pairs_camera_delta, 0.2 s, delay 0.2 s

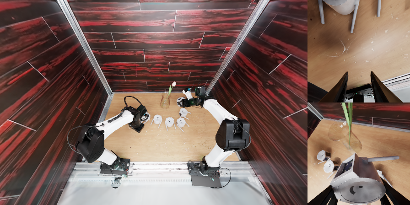R 246 4 796, -48 7 88, 86 -16 48, 72. L -127 213 734, -2 62 78, 85 42 -32, 51. Camera 795, -1 -63 -78

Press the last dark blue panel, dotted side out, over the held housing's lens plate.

R: position x=+51 y=+25 z=+44 rotation rx=-15.7 ry=+12.6 rz=+3.0 grip=-41 | L: position x=-1 y=+0 z=-2 rotation rx=-0.4 ry=+1.0 rz=+0.3 grip=+1
